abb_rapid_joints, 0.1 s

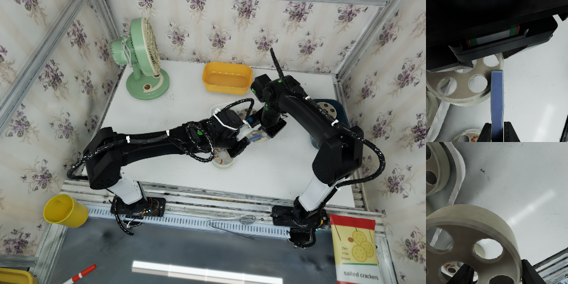R joints 28 100 89 -80 4 73, 271 -159 154, 3 -4 -100, -68 -73 1, 41. L joints -62 88 64 -17 2 0, 215 -84 177, 36 -66 -66, -88 -48 1, 10. Camera -196 8 894, 49 3 -87, 7 -100 0
T_ROB_R: MoveAbsJ [28.1,99.6,88.7,-80.4,3.5,72.5], vmax, fine, tool0;
T_ROB_R: g_MoveTo 41.4;
T_ROB_L: MoveAbsJ [-61.7,88.2,64.2,-16.5,1.7,-0.2], vmax, fine, tool0;
T_ROB_L: g_MoveTo 9.9;

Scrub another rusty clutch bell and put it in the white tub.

T_ROB_R: g_MoveTo 0.0;
T_ROB_L: MoveAbsJ [-61.0,84.2,62.7,-17.9,1.4,-0.2], vmax, fine, tool0;
T_ROB_L: g_MoveTo 0.0;
